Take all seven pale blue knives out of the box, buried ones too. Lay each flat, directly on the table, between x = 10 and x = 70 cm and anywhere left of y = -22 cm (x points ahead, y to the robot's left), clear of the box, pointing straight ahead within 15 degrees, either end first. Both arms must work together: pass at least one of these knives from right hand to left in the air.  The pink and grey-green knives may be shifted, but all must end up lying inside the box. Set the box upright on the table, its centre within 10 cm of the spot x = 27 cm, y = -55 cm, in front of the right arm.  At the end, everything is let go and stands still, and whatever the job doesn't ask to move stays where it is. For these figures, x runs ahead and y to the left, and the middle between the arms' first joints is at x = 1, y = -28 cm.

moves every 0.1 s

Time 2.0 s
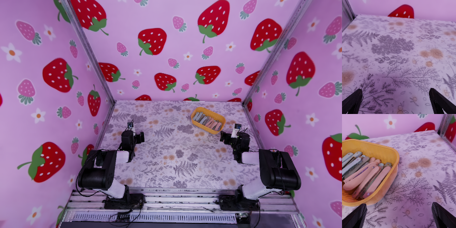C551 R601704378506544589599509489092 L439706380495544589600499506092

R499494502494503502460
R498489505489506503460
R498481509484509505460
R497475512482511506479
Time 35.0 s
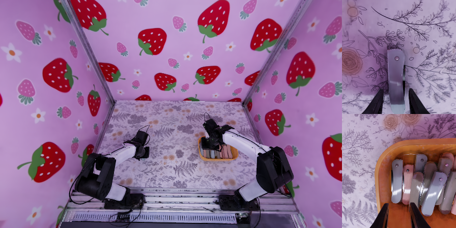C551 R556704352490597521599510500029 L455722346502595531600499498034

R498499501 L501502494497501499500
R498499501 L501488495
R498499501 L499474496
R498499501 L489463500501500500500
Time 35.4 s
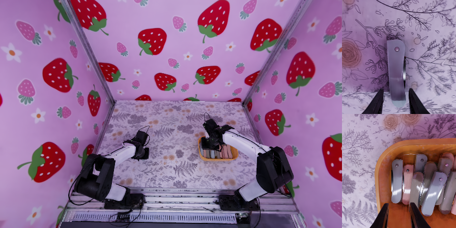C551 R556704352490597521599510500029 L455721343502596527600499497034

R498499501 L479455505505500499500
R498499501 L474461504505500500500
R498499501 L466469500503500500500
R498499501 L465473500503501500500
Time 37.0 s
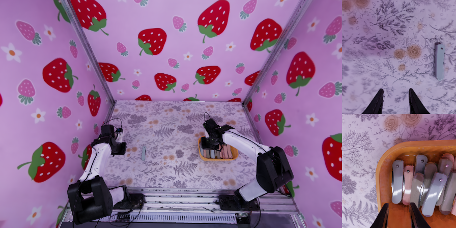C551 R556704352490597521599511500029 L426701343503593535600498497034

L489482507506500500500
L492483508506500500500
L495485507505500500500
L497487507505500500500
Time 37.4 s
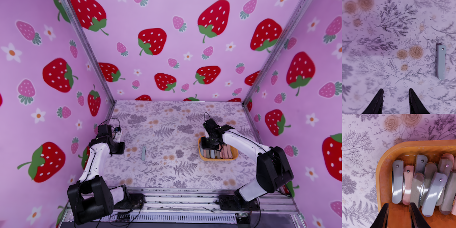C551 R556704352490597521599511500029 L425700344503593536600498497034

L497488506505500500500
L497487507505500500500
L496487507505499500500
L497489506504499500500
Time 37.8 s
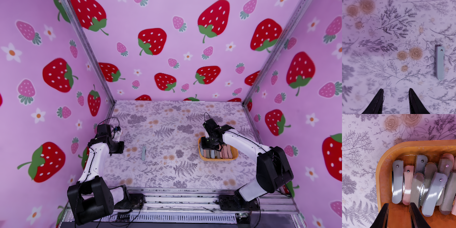C551 R556704352490597521599511500029 L424698345503592539600498497034

L498493504
L500497502
hold
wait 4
R499509503500501501500
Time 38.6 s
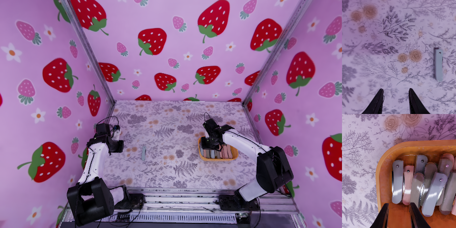C551 R556704352489597522599511500029 L424696345503591540600498497034

R497519506500502501500
R497529507500503501500
R499537504498503501500
R501535501498503500500
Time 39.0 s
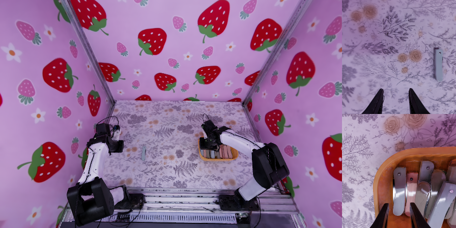C551 R554711355489597522599512498029 L424696345503591540600498497034

R501529501
R501524500
R502523499
R502519497
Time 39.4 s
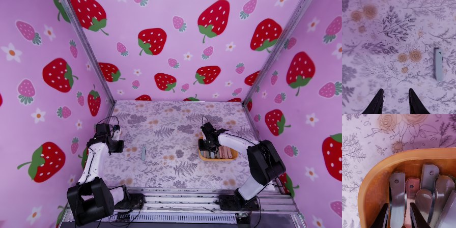C551 R554716356489597523599512497029 L424696345503591540600498497034

R502515497
R502511497
R502509496
R504509496498500500494
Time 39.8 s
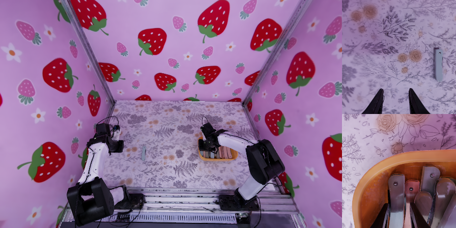C551 R554717356489597524599512497029 L424696345503591540600498497034

R506508495498500500494
R506507495498500496500
R507506494498500493500
R507506494498500489500
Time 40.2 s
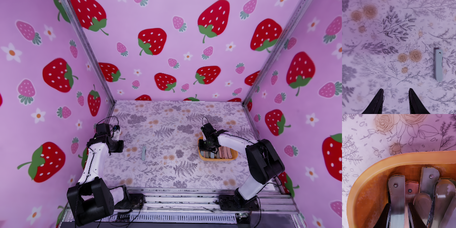C551 R555718356489596524599512496023 L424696345503591540600498497034

R508505495497500485500
R507504495497500487500
R508504495497501490500
R509504494498501493500
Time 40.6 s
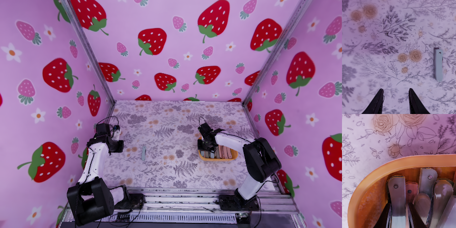C551 R555718357496597524600505497023 L424696345503592540600498497034

R507504494498501494500
R506504494498500495500
R505504494498500495500
R505504494497500496477
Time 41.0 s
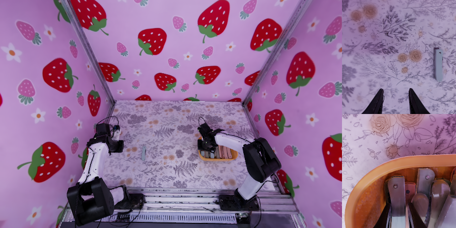C551 R555718357498597524600503497022 L424696345503592540600498497034

R505504494497500497477
R505504494497500498480
R504504494497500498480
R503504495498500499480
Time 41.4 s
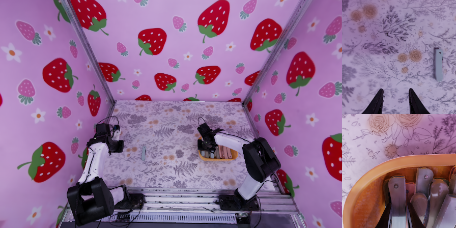C551 R556718357500597524600501496020 L424696345503592540600498497034

R503504495
R503504495
R502496495
R502489495
R502475495
R500462498
R498452503
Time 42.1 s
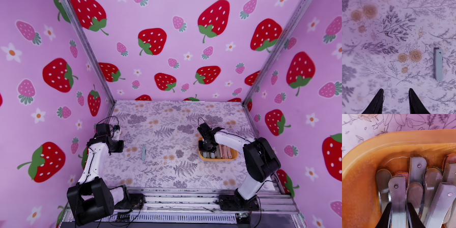C551 R558716353504599516600496497020 L424696345503592540600498497034

R495446509505500503490
R493454511507500505490
R494466510508500505490
R494477509507500504490
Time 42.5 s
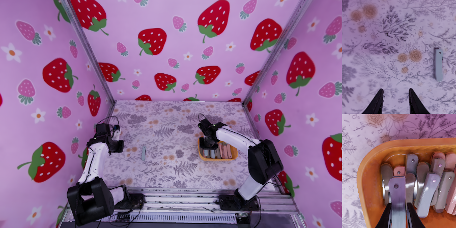C551 R558708353505599515600496497020 L424696345503592540600498497034

R493480510508500505490
R492480513509500505490
R491480515510500506490
R491481514509500505490
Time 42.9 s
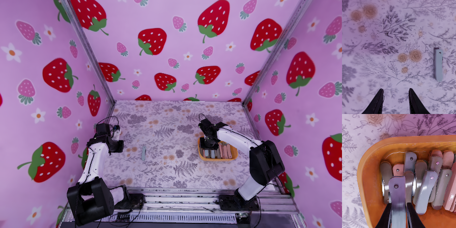C551 R558706352504599516600496496020 L424696345503592540600498497034

R492485513507500505490
R494492510505500503490
R496498505
R498501501
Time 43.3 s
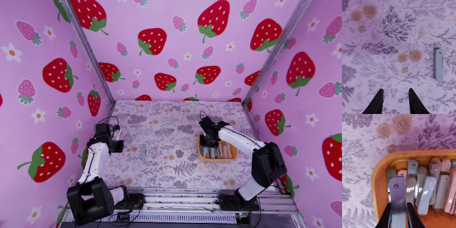C551 R557703355501598522600500496020 L424696345503592540600498497034

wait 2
R500501498
R500502498
R501501498
R501501499
R501501499
R501501499
R501501499
R486499497499500501490
R471497496
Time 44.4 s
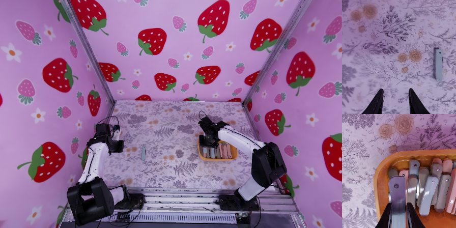C551 R555702355500598522600500497020 L424696345503592540600498497034

R472497497
R468500498499501502490
R469504497498502501490
R463505497497502501490
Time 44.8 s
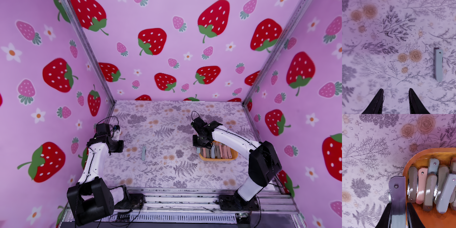C551 R543701354497597523600504499020 L424696345503592540600498497034

R457506496
R457508497498502501490
R460510496498503501490
R460512496498503501490
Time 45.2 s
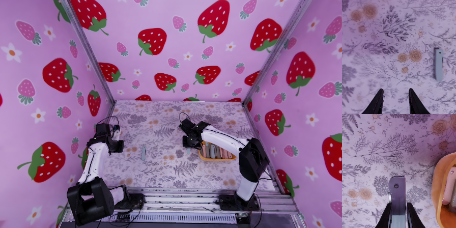C551 R528701353493597523600507500020 L424696345503592540600498497034

R460513497498503500490
R460514497498502500490
R460514497498502500490
R460515496499502500490
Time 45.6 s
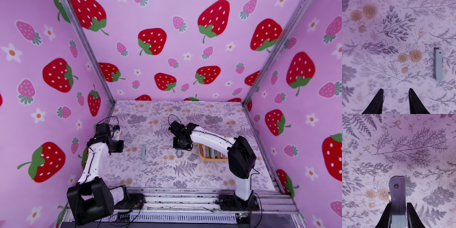C551 R514703352490597523600510500020 L424696345503592540600498497034

R460515497
R460516496499502500490
R461516497
R463517497499503499490
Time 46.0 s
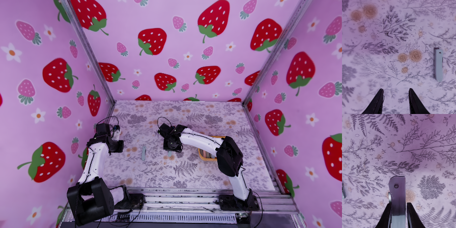C551 R499705351487597523599513500020 L424696345503592540600498497034

R462517497499502499490
R462518496499502499490
R463519496
R469527496499502498490
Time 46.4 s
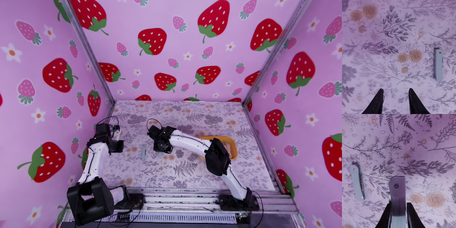C551 R484707350483596523598517500020 L424696345503592540600498497034

R476535497499502497490
R490542498498502496490
R496542501499502496490
R500531503500501497490
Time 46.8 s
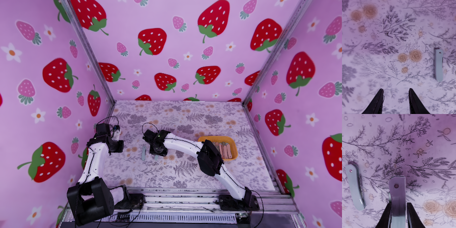C551 R480715349484596521599516499020 L424696345503592540600498497034

R501523503
R502519502
R503519501500501497490
R505519501500501496514
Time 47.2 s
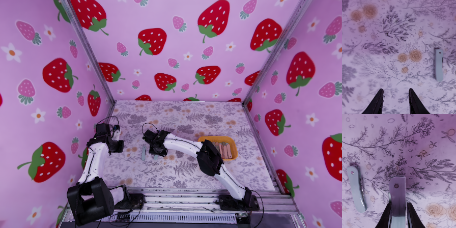C551 R479716349483596522598518499020 L424696345503592540600498497034

R505519501500501496511
R505518500500500496510
R504514500500500497500
R503507500
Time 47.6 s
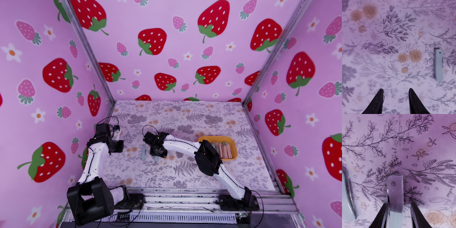C551 R480721349486597522599514499031 L424696345503592540600498497034

hold
R499498501
R499498500
R500486500
R500475500
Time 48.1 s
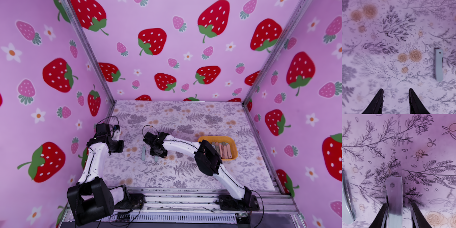C551 R480721349487597522599514499031 L424696345503592540600498497034

R510464501500501500500
R519456501
R535461501500502499500
R544462502500502499500
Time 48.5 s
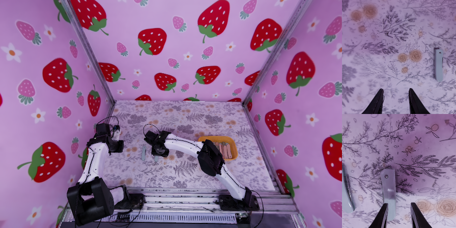C551 R486716347489597521599511498031 L424696345503592540600498497034

R549465506
R535472507
R533476506502501501500
R531477506502500502500
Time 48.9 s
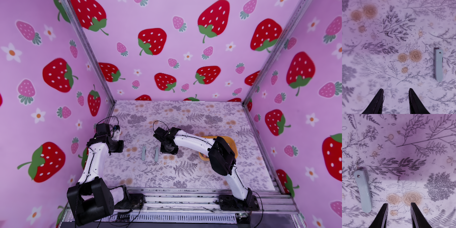C551 R499712348493598520600508495031 L424696345503592540600498497034

R540477504502500501500
R530476505503500502500
R531474508503501503500
R532476507503500503500
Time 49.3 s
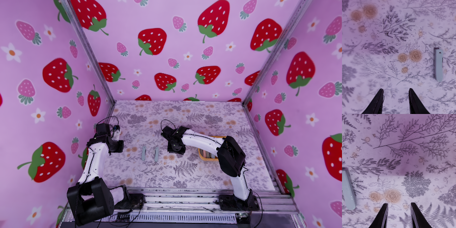C551 R510709348495598520600506493031 L424696345503592540600498497034

R541478505502500501500
R532479505
R531478505502500502500
R534480503502500501500
